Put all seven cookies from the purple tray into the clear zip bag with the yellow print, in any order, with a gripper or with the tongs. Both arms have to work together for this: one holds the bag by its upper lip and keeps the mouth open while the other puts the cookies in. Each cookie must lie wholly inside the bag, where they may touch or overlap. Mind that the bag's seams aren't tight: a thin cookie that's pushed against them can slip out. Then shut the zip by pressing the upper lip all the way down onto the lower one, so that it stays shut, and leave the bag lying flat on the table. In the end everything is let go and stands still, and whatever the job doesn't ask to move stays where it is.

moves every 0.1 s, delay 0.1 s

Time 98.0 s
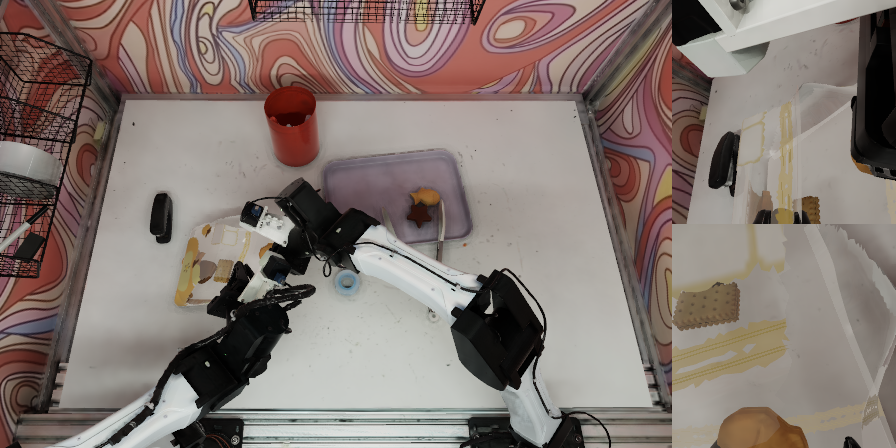C567 R466707324439578514531507595053 L455693313480537591574566490012

R485500503503500501500 L503494502502501497490
R486501502 L503494502502500497490
R487502502 L504494502502501497490
R488502501503500501500 L505494502502501497490
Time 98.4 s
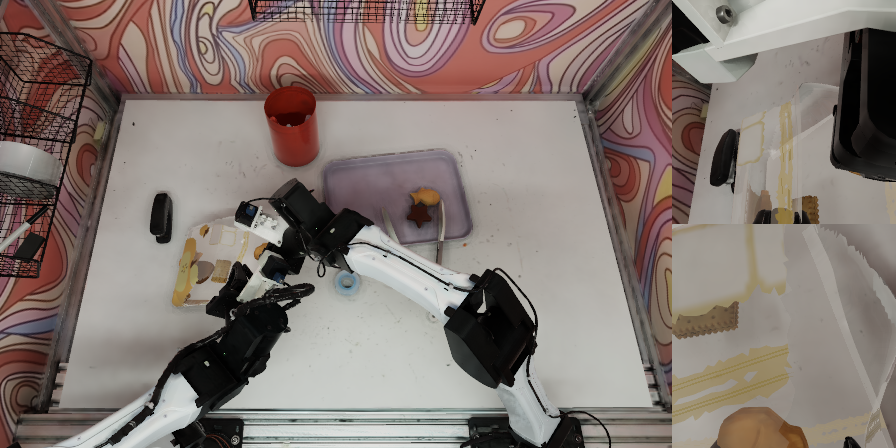C567 R463707324439578514531508595053 L454693313479537590574566490012

R489501501503500501500 L505494502502501497490
R490501501503500501514 L506494502502502497490
R490501501504500501513 L506494502502502497490
R490500502504500501508 L506494501502502497490
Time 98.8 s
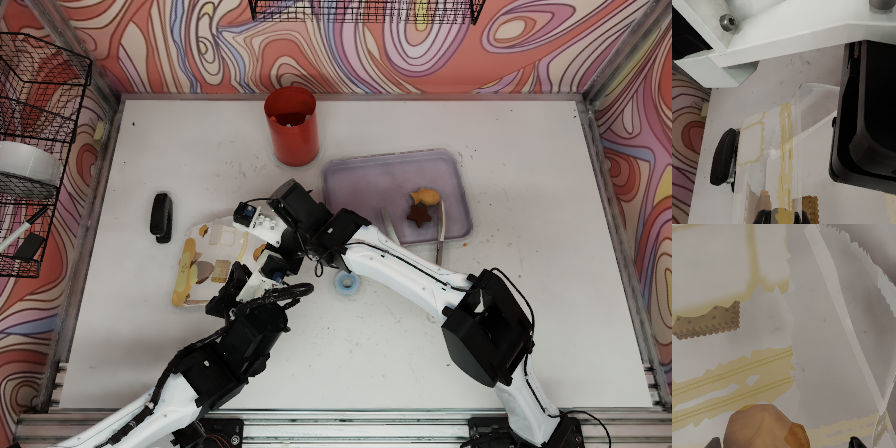C567 R463708324439578513531508595061 L454693313479537590574566490012

R492499506504501501500 L506494501502502497490
R492499506504501501500 L506494501502502497490
R493499506504500502500 L506494502502502497490
R493499506504500502500 L506494501502502497490
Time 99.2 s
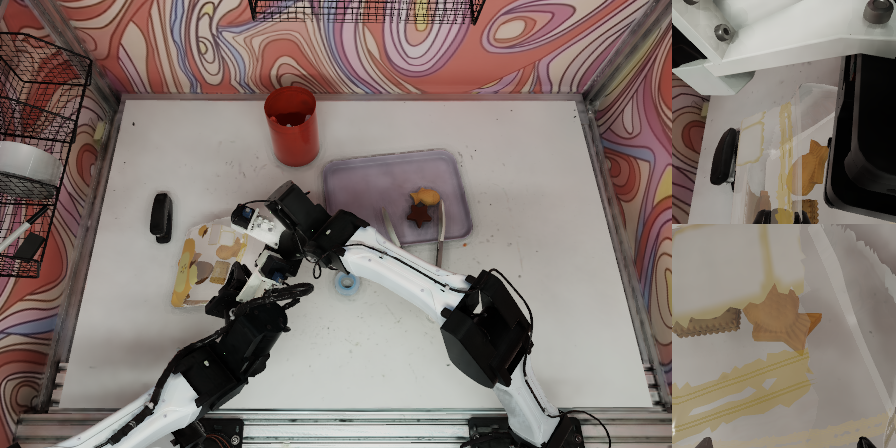C567 R463708323439578513531508595065 L454693313479537590574566490012

R492499506504500502500 L506494501502502497490
R492499506504500502500 L506494501502502497490
R492499506504500502500 L505494501502501497490
R492499506504500502500 L505494501502502498490
